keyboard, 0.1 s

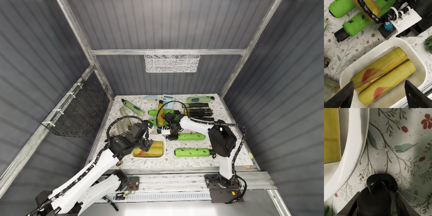R 56 770 343, -20 98 -1, 0 1 100, 49. L -102 621 261, 27 83 48, 82 7 -57, 70. Camera 795, -1 77 63, 100 1 0

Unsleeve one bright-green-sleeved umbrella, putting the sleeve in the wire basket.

R> x1
